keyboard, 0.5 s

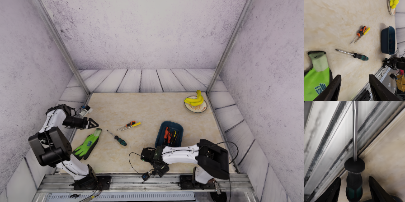R 39 873 207, 1 100 0, -61 0 79, 52. L -380 732 428, 64 74 22, 77 -59 -25, 51. Camera 889, 0 75 66, 100 1 0

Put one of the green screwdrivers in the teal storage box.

R> f1 s2 x4 L> x1
